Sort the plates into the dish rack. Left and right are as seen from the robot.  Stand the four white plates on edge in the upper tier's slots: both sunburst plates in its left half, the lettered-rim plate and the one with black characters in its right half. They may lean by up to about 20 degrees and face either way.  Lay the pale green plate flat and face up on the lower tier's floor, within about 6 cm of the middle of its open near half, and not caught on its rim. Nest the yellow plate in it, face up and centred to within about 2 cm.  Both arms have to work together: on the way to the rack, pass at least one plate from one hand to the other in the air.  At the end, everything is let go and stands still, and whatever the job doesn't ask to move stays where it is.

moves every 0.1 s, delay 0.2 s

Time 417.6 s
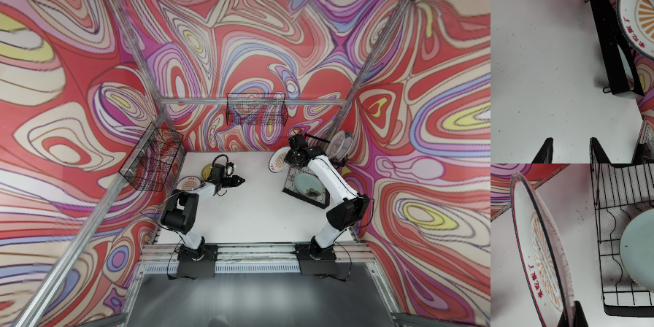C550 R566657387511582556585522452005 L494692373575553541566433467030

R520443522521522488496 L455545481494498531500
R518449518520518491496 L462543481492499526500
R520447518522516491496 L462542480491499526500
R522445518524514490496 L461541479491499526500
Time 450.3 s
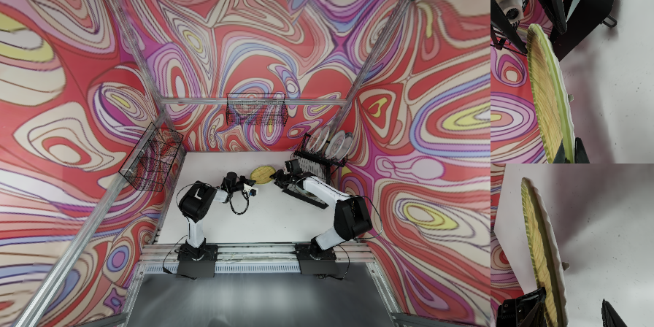C550 R542689373449575543560566455041 L517695374585528545497587452005

R499499506501502500483
R499500505501502500488
R499500505501502500483
R499499505501501500488
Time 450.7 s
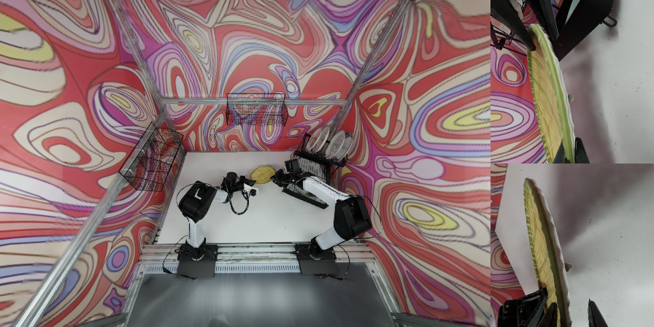C550 R541689374449575543559567455022 L517695374585528545497587452005

R499499504501501500484
R500500502500501500490
R501501501500500499495
hold
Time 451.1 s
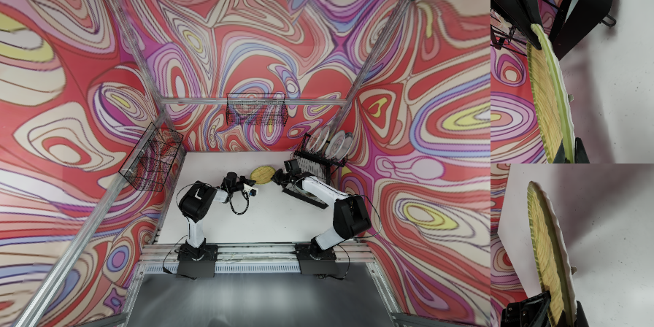C550 R541689375449574545558568454006 L517696374584528546497587452005

L501499500500501499520
L500499499500501499520
L500499497500502499515
R500495501 L499502493499503500500
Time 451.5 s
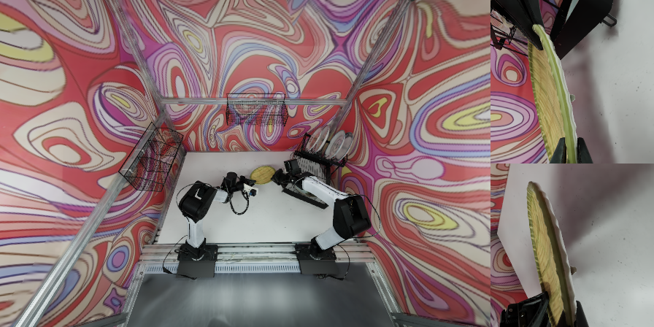C550 R541691375450575544559566453006 L517695375585527546497588453024

R499495500 L488500488498503500500
R498495500501499502496 L476498483
R505492497501500503496 L467499481498500502506
R513490495501502504496 L465502483497499503506
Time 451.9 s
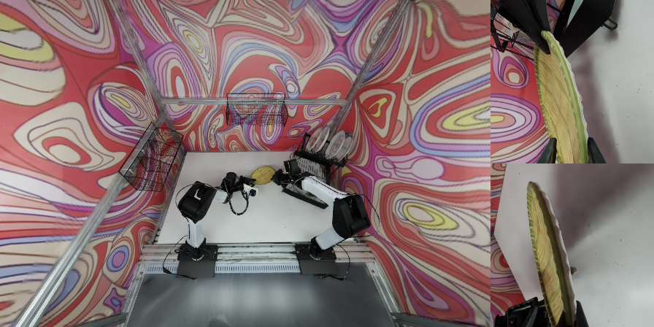C550 R541690375450575544559566454006 L515693372586526545498588453024

R524487491502504505496 L466506484496498505500
R534482489504506507496 L467513482493497507500
R536479487504506508496 L469517482492496508500
R534478486505505509496 L470517483491496507500
